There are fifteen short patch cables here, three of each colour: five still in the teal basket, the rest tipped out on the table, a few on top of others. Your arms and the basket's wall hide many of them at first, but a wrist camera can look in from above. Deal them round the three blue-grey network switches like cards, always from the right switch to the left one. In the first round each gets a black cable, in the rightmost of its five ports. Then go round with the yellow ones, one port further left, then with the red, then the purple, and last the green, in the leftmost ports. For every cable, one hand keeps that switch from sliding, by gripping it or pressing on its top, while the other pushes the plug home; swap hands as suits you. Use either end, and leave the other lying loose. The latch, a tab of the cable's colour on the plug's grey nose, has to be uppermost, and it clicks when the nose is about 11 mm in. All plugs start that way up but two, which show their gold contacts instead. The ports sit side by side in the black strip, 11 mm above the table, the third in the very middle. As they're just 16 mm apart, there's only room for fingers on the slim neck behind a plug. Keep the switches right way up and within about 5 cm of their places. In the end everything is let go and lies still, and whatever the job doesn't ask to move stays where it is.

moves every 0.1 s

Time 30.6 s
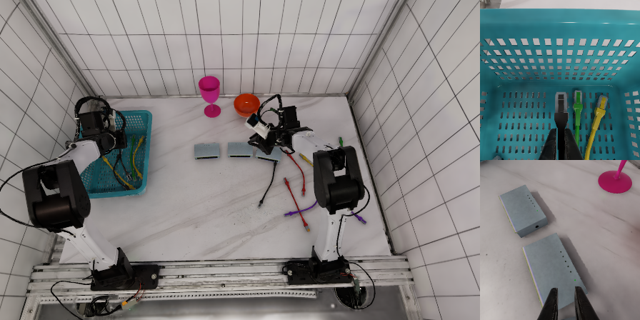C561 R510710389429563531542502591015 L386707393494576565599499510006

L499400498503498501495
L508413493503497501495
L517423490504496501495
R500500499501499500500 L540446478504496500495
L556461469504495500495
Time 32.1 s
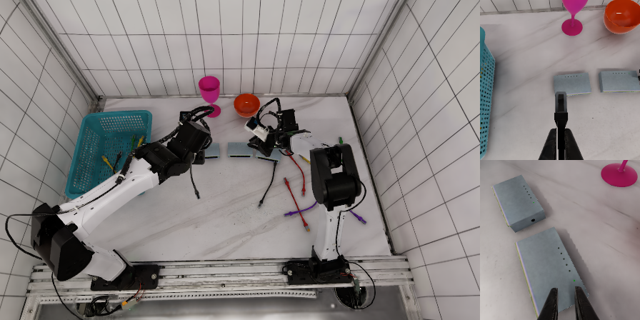C561 R510716390429563531540501592015 L465677361499573568600502500006

R500516496 L566490470505492499495
R500515496 L568493471505492497495
R500516495 L572505473506493495495
R500516495 L575517474506495493495
R501515495 L565540480506497495495
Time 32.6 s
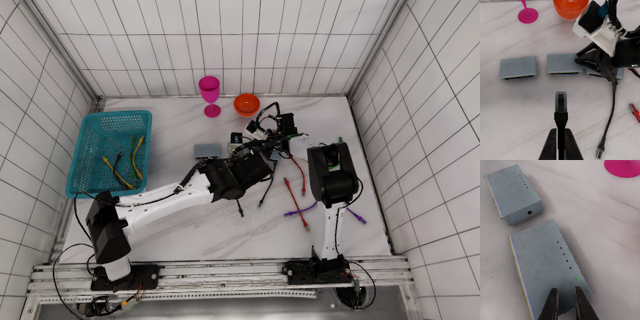C561 R510720390429563531540501592015 L500683347503572569600500497006

R501514494 L556554487505498495495
R501513493 L534558506505498496495
R501514492 L517558522505497497495
R501514492497499499500 L503550538505496498495
R501514492496500499500 L499542548505497498495
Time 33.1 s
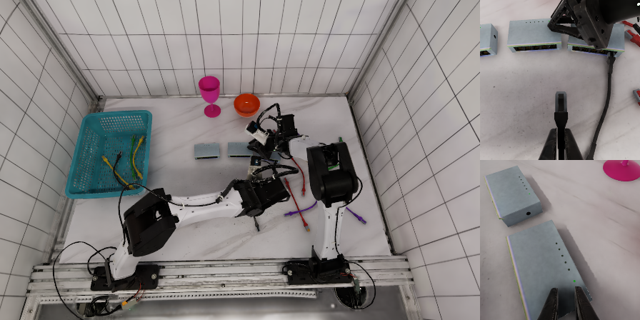C561 R510721390428561532540499592015 L511710348502572569600501496006

R501514491496500499500 L497532547504497499495
R502514491496500499500 L496527540503498500495
R502514492496500499500 L498517525
R502513492496500499500 L501507516
R502513492495500498500 L502499510
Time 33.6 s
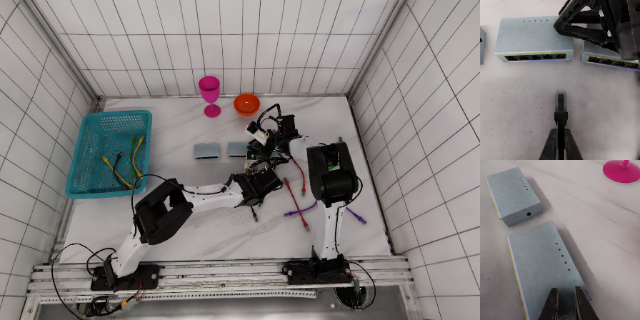C561 R510721390427560532539499592015 L509720358500571570600502498006

R503513492495500498500 L500497507
R503513493495501498500 L498498506
R503512494496501498500 L496499506
R503511494496501498500 L496499505
R503511494496501497500 L496499505
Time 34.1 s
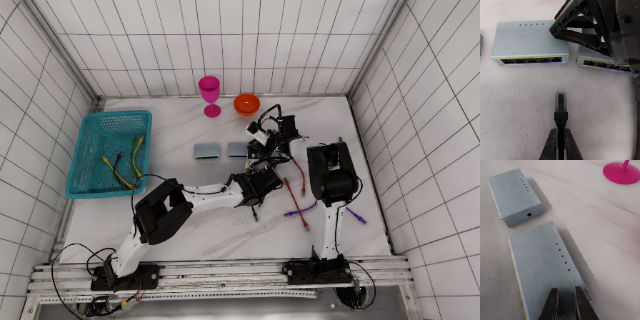C561 R510721390426559532539499592015 L510720359501571571600501498006

R503511494496501497500 L496499505
R503511494495501497500 L496500504
R503511494495501497500 L497500502
R503511494496501497500
R503511494496501497500
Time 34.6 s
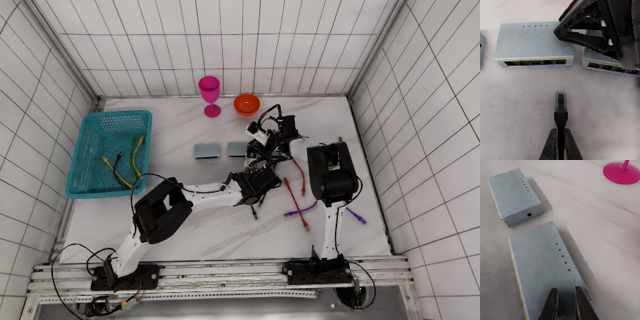C561 R510721390426559532539499592015 L509720360500571571600501498006

R503511494495501497500 L500498500
R503511494495501497500 L500498500
R503511494496501497500
R503511494495501497500
R503511494495501497500 L500498500
R503511494496501497500
R503511494496501497500
R503511494495501497500
R503511494495501497500 L501500502
R503511494496501497500 L502500503
R503511494495501497500 L502503508
R503511494495501497500 L502505513500499500495
R503511494495501497500 L503508519
R503511494495501497500 L503510522
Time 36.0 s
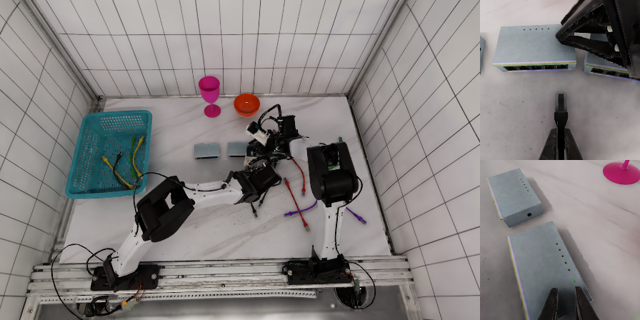C561 R510721390426559532539498592015 L509722363499570571600502500006

R503511494495501497500 L503509522500498499495
R503511494496501497500 L504508520
R503511494495501497500 L505505515
R503511494495501497500 L505504510
R503511494495501497500 L505502506
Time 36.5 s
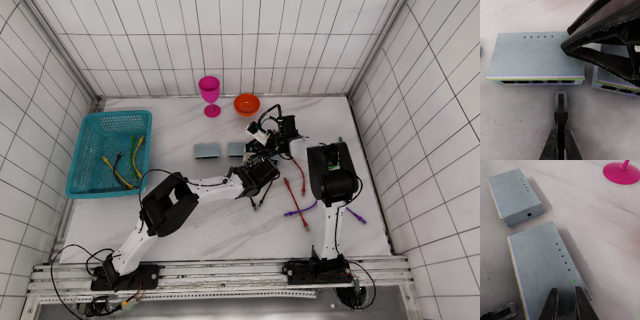C561 R510721390426559532539498592015 L508724368497570572600503502006

R503511494495501497500 L506501505
R503511494495501497500 L506501505
R503511494495501497500 L506501504
R503511494495501497500 L505502504
R503511494495501497500 L504502503
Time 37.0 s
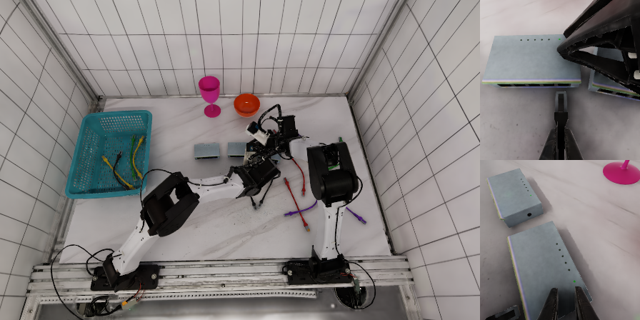C561 R510721390426559532539498592015 L509724369497570572600502502006

R503511494495501497500 L502502502
R503511494495501497500 L502501501
R503511494495501497500
R503511494495501497500
R503511494496501497500
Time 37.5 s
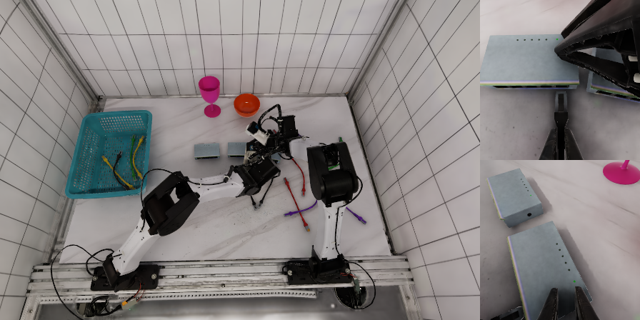C561 R510721390426559532539498592015 L509725369498570571600501501006

R503511494495501497500
R503511494495501497500
R503511494495501497500
R503511494495501497500 L500500501
R503511494495501497500 L500500503
R503511494495501497500 L500500506
R503511494496501497500 L499500506
R503511494495501497500 L498500506
R503511494495501497500 L499500503
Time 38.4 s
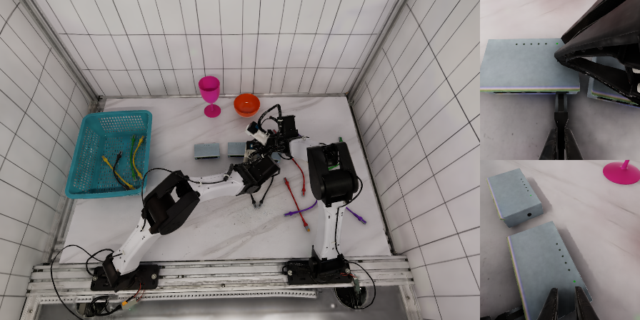C561 R510721390426559532539498592015 L509725371498570571600501501006

R503511494495501497500
R503511494495501497500
R503511494495501497500
R503511494495501497500
R503511494495501497500
R503511494495501497500
R503511494496501497500
R503511494495501497500
R503511494495501497500
R503511494495501497500
R503511494496501497500
R503511494496501497500
R503511494495501497500
R503511494495501497500
R503511494495501497500 L499500501
R503511494495501497500 L499500502
R503511494495501497500 L500500504
R503511494495501497500 L500500506
R503511494495501497500 L499500508
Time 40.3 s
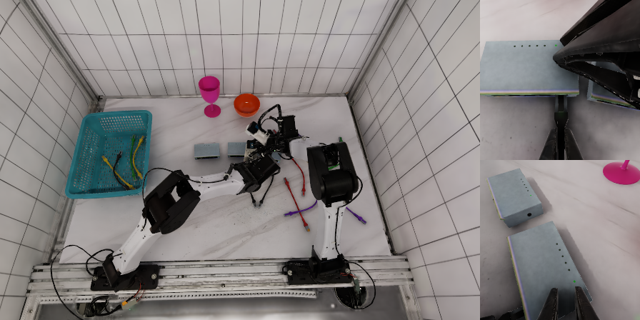C561 R510721390426559532539498592015 L509725372498571571600501501006

R503511494495501497500 L499499509
R503511494495501497500 L500498508
R503511494495501497500 L500498507
R503511494495501497500 L500498506
R503511494495501497500 L500498505
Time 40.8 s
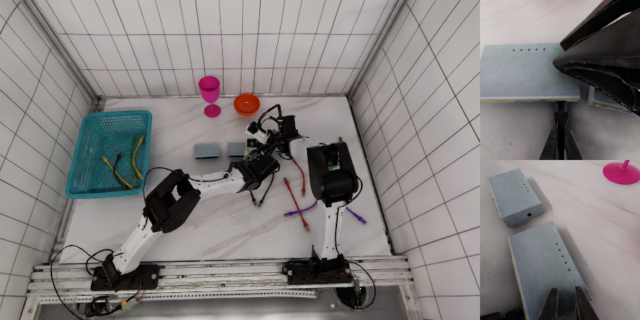C561 R510721390426559532539498592015 L509725373498571570600502500006

R503511494495501497500 L500498505
R503511494495501497500 L500498505
R503511494495501497500 L500498505
R503511494495501497500 L500499504
R503511494495501497500 L500499502
R503511494495501497500 L500499502
R503511494495501497500 L500499502
R503511494495501497500 L500499502
R503511494495501497500 L500499502
R503511494495501497500 L500499502
R503511494496501497500 L500499502
R503511494495501497500
R503511494495501497500
R503511494495501497500 L500499502
R503511494495501497500 L500499501501499500514
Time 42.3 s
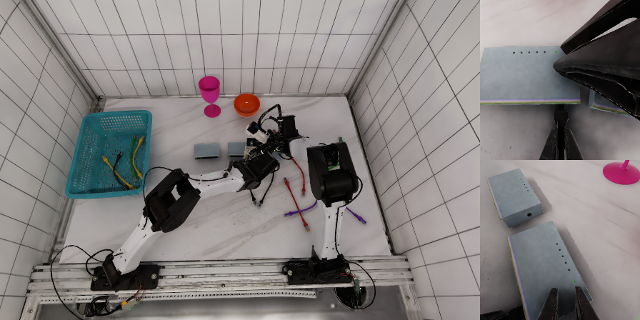C561 R510721390426559532539498592015 L509725374498571571600502500006

R503510494495501497500 L500499500501499500506
R503511494495501497500
R503511494495501497500 L499502494
R503511494495501497500 L500499490497501502500
R503511494495501497500 L500493489497501502500
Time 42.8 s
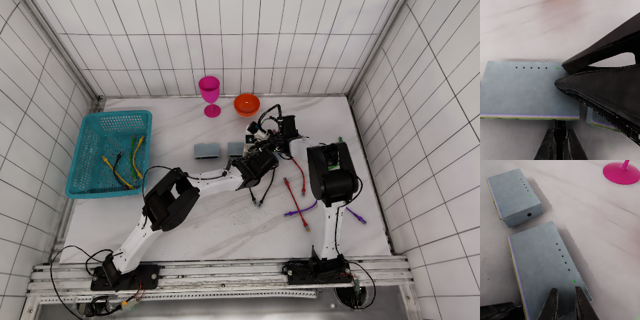C561 R510721390426559532539498592015 L509723377499568574600498503012

R503511492494501497500 L501477490499502500500
R504511490492501497500 L502459490501502497500
R504499489491501496500 L500443489501502497500
R503487488490501496500 L498428488501502497500
R502471493493500497500 L500416491502503495500
R500456499498500498500 L500415494503504494500
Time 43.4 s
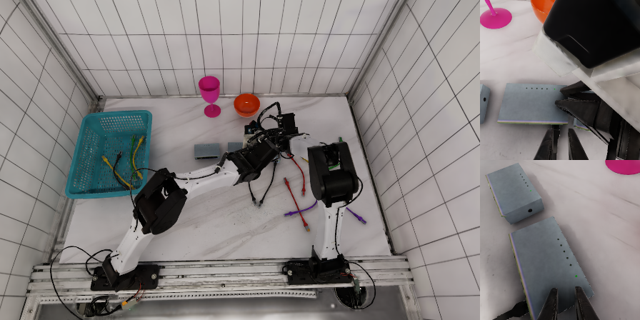C561 R511721389429564528540504592015 L510705378504564577600491502012

R499455503 L481435493501506497500
R496453507506500502500 L461455493499508500500
R494454510510499504500 L433478491496509504512
R493453512512498505500 L418491490495510505512
R492452514512498505500 L415496488495511504508
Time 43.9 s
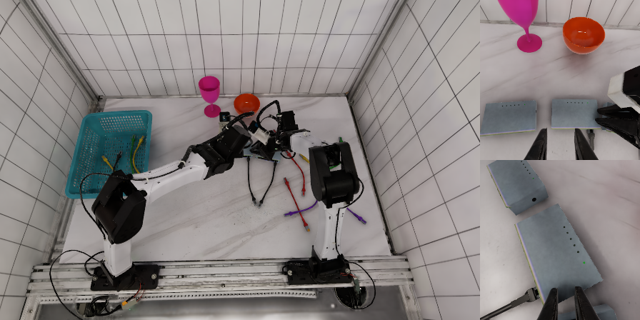C561 R513721386432569523541510590015 L487692379505564577600492500023

R492452514513498505500 L419494488496512503500
R492452515513498505500 L425493488496514502500
R491452515514498505500 L427494487496515502500
R492454515513498505500 L427497486496516502500
R492462512511498505500 L428499486496517502500
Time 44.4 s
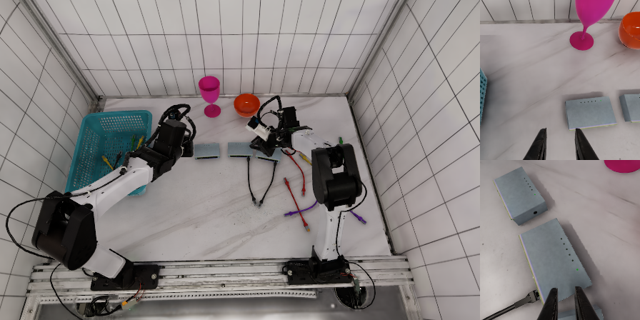C561 R512713389431567528541505591015 L447691378505567574600496497024

R493476508508498504500 L430500485496517502500
R495492503503499503500 L433501486496518501500
R497502500 L434500487498518501500
R499504499 L435500488499518501500
R500505499 L434508490500517502500
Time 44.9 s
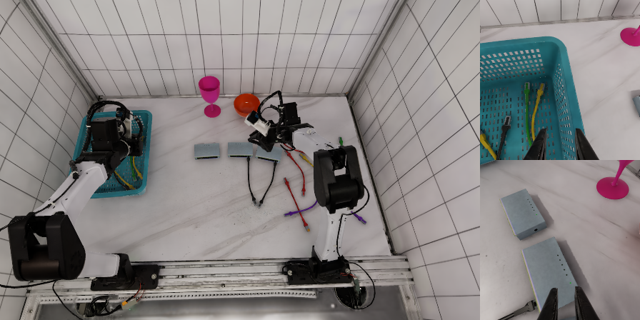C561 R510708391428562531540501592015 L408690378504567574600500495024

R501505499 L435516492500517502500
R501506498 L442533495500514501500
R501506498 L448546498499511500500
R501506498 L473549498499510498500
R501506498 L492549496499509496500
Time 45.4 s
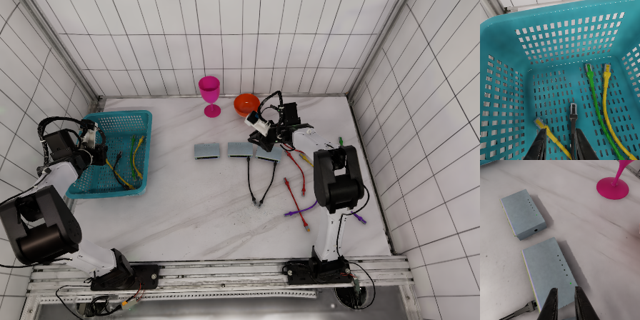C561 R510708390428562530540501592015 L376705376501570572600504494024

R501505499 L512539494499509495500
R501504499 L520528494499509494500
R501503500 L520513495500508495500
R501503500 L518505497500507495500
R501502500 L517503496500506495500
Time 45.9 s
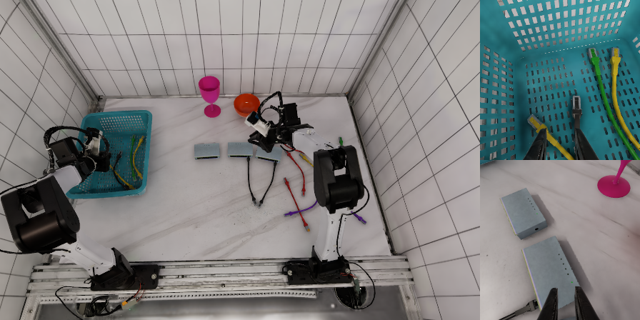C561 R510708390428563530540502592015 L376713375504570571600504491024

R501502500 L518504494499506494500
R501502500 L518504494498506494500
R501502500 L518505493498506494500
R500502500 L516505493498505495500
L514505494498504496500
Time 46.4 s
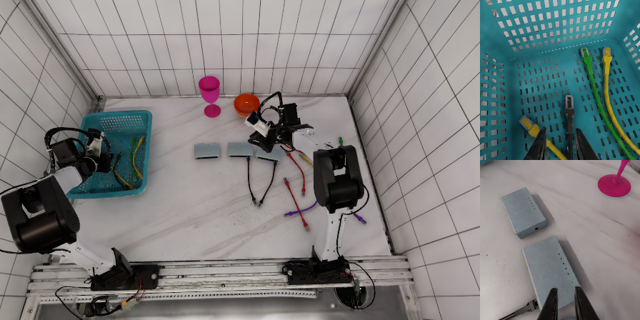C561 R510709390428563530540502592015 L379714375508570571599500488024

L509502496498502497500
L504499499
L502498500
L500497501
L499496502
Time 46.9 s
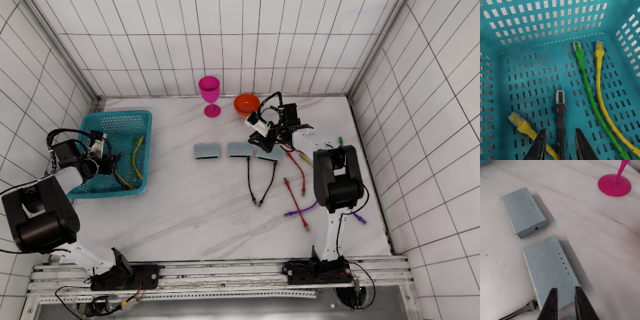C561 R510709390428563530540502592015 L381715373511571569599498486024

L499496502
L499496502
L498496502
L498496502
L498496501
L498496501
L498497501
L498499501
L498500501
L498500501
R491501497500496500500 L498501506501498501500
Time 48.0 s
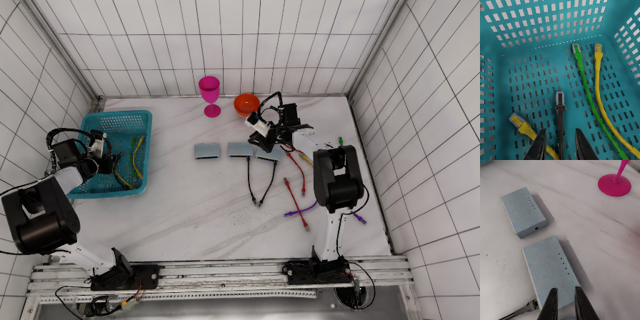C561 R510709390428563530540502592015 L381715374511571570599498486024

R482501495499492501500 L498501511503497502500
R458501492499484502500 L499508514503498502500
R438498491499477503500 L501517515503499502500
R425496493501474505500 L500529509
R424497494502474505500 L501537503499499499500
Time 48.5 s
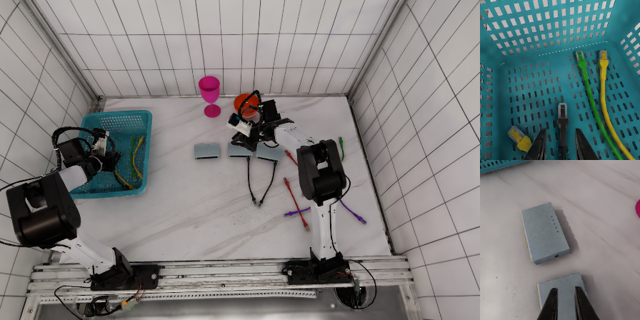C561 R491711389423562514520503598015 L381717378509569572599501487024

R444498497501480504500 L501534497498499498500
R464498499501487503500 L502532494496500498500
R485497498500493502500 L502522495497500499500
R495495497500496502500 L502517496
R499494498500497502500 L502514495
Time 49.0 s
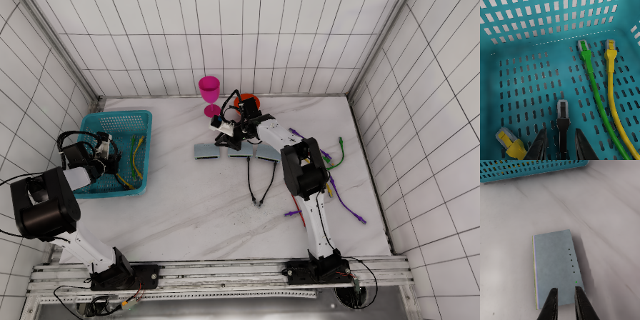C561 R478713388420560504507503600015 L381722378509569572599500488024

R499493499501497502500 L502515495
R500493500501498502500 L502515494
R499493500501498502500 L503516494497500499500
R499494501 L502514494497500499500
R500496501 L501509496
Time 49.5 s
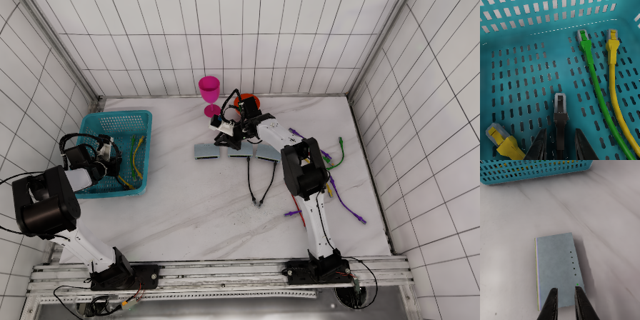C561 R477711388419559503505502600015 L382726376509571570599499488024

R500498500 L500503499
hold
R502502500
R502502500
R501502500
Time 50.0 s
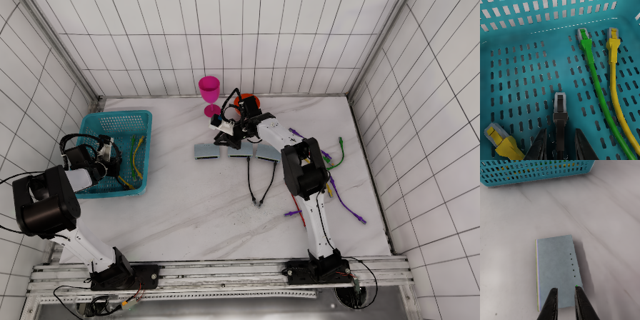C561 R477710388419558503504502600015 L382726376509570570599499488024

hold
hold
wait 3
L500500500500500500476
L500500500500500499476
L500500500500500499491
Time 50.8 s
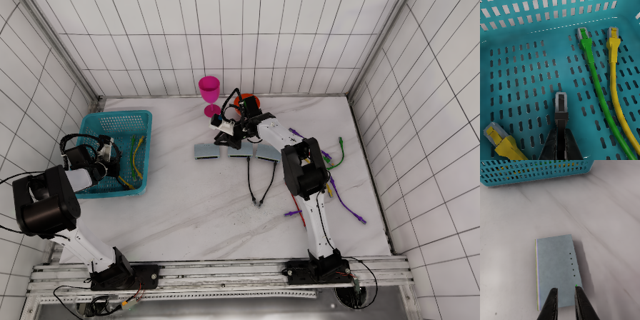C561 R478711388419558503505502600015 L382726376509570570599499488006

L501499500500500500495
L502500499499500499495
L501501498499500499495
L503497494496500498495
L505494490494500497495
L506475488492500496495
L506454487492500496495
L504431492495500498495
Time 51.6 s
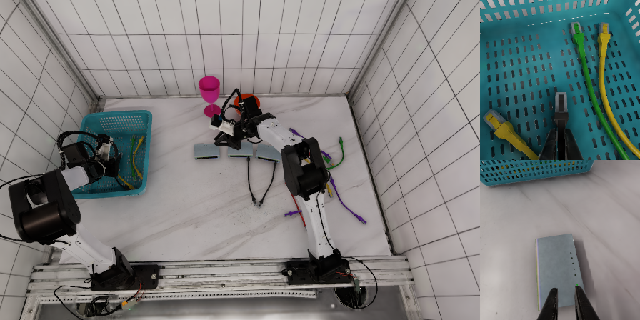C561 R478711388419559502505502600015 L383721374512575565599495488006

L502415497
L501411497
R500500501 L502415494498499499495
R500500499 L506422493499496499495
R500500497501499500500 L509426493501494500495
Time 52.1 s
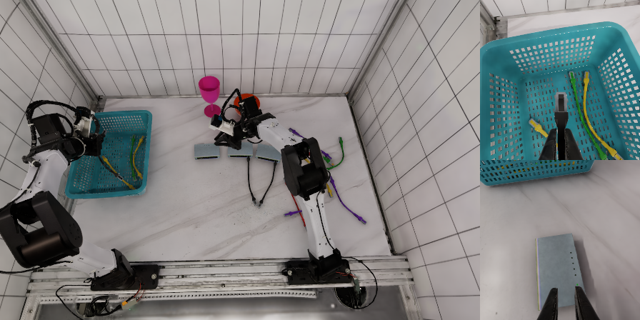C561 R478711388419559502505502600015 L382688377509572568599498489006

R500503496 L529443485501490500495
R499503497 L544455480502487501495
R499503500 L563473470501486500495
R499504502503500501500 L569486464500485500495
R499505503503500501500 L568494462500484500495
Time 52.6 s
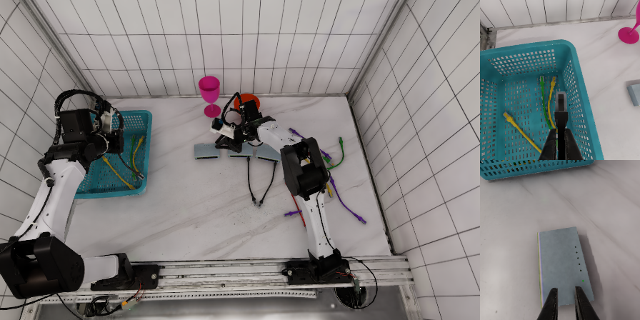C561 R478715387419559502505503600015 L408676369505571570600500493006

R499508502 L565495463500482500495
R499510502 L564494465502481500495
R499511502 L562493466503481500495
R499512502 L562493468504481499495
R499511502 L562491470505481498495
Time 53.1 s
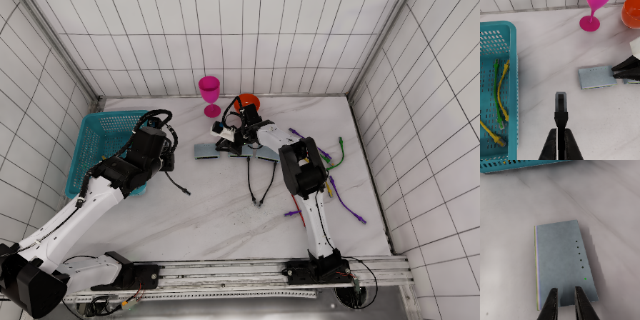C561 R478719387419559502505503600015 L445677355501573569600501497006

R499511502 L568498476506482496495
R499511502 L573504480508483494495
R500510502 L569526484507486494495
R501513500 L566542488507490494495
R501513499499500499500 L545552502507493495495
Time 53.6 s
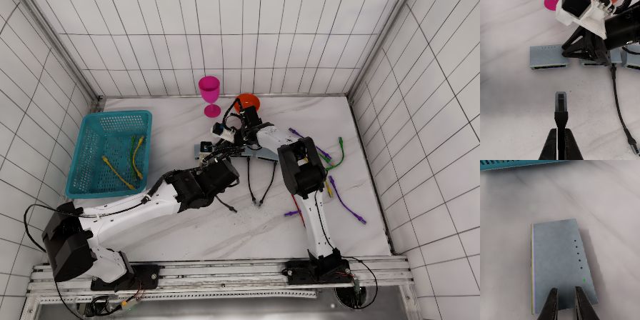C561 R478720387418557503504500600015 L479691345499573569600500501006

R502514498 L528555516507495496495
R502514498498501498500 L506550531507495497495
R502514498498501497500 L498542542506496498495
R502514498498501497500 L493532545506496498495
R502514498498501497500 L494527542504497499495
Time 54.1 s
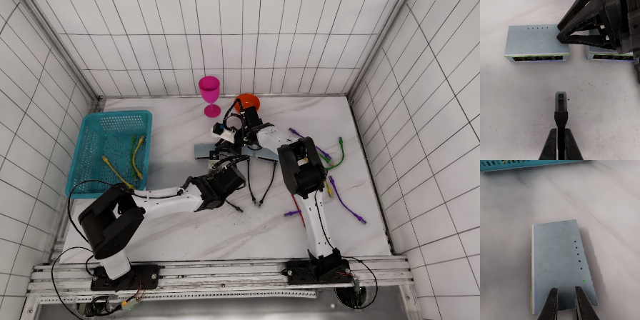C561 R478720387417556503504500600015 L479715355495572569600501507006

R502513498497501497500 L496517529503499500495
R502513498497501497500 L497511518502499501495
R502512498498501497500 L499501511
R502512498498501497500 L500497507
R502512498498501497500 L499495506
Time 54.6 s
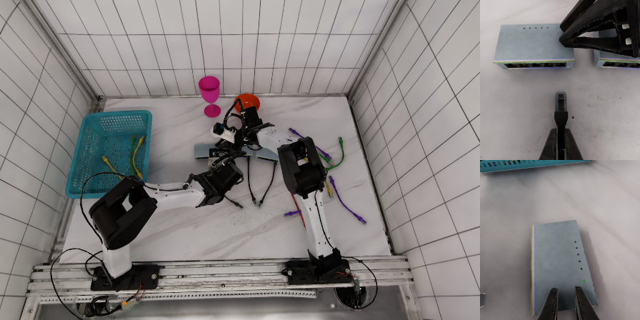C561 R478720387417556503503500600015 L479720360494571570600501508006

R502512498498501497500 L498495505
R502512498498501496500 L498496505
R502512498498501496500 L498496505
R502512498497501496500 L498495505
R502512498498501496500 L499496504
R502512498498501496500 L500496503
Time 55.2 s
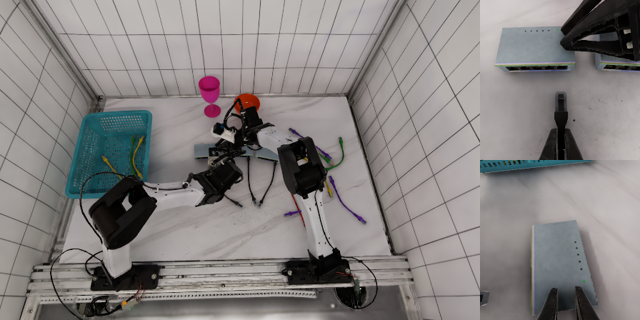C561 R478720387417555503503500600015 L478720361494571570600501508006

R502512498498501496500 L500497502
R502512498498501496500 L499498501
R502512498498501496500
R502512498498501496500
R502512498498501496500
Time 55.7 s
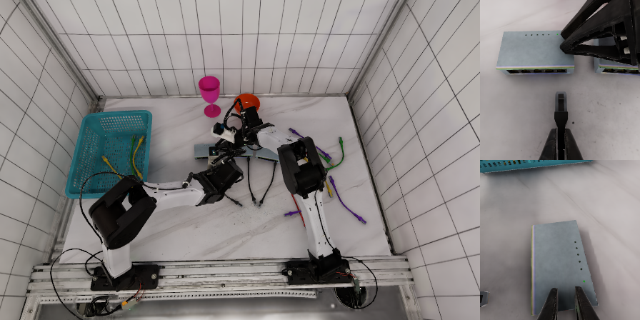C561 R478720387417555503503500600015 L478719361493570571600501508006

R502512498498501496500
R502512498498501496500
R502512498498501496500 L501501501500501500495
R502512498498501496500 L502502504
R502512498498501496500 L502506509
R502512498498501496500 L502510514501501499495
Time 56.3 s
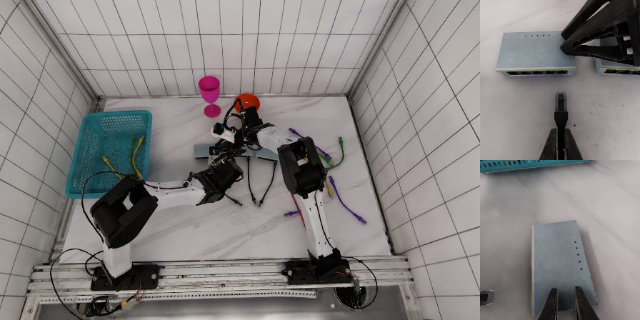C561 R478720387417555503503500600015 L478720362492570571600502508006

R502512498497501496500 L502513517
R502512498498501496500 L502513517
R502512498498501496500 L504510514500501497495
R502512498498501496500 L505507511500501497495
R502512498498501496500 L507502506500502497495
